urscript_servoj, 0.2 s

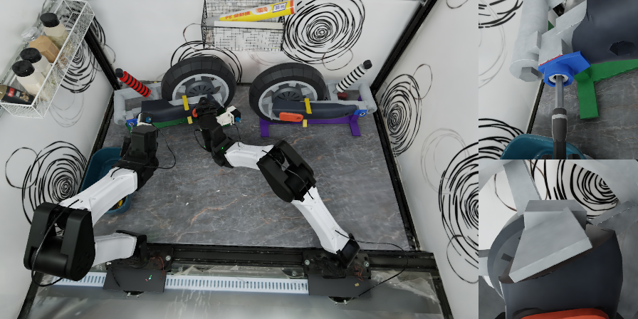R joints 49 141 99 36 33 94, 503 134 146, 96 27 -9, -9 -2 -100, 56. L joints -10 73 34 2 -41 15, 349 354 153, 72 53 -45, 22 -78 -58, 10. Camera -130 -11 886, 49 2 -87, 3 -100 0
servoj([0.8629, 2.4673, 1.7305, 0.6244, 0.5833, 1.6359]) # right
rq_move(92) # right
servoj([-0.1741, 1.2683, 0.5909, 0.0378, -0.7099, 0.2602]) # left
rq_move(227) # left

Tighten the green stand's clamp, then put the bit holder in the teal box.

servoj([0.8619, 2.4710, 1.7330, 0.6439, 0.5820, 1.6340]) # right
rq_move(211) # right
servoj([-0.2238, 1.3559, 0.5553, 0.2117, -0.8756, 0.4738]) # left
rq_move(255) # left
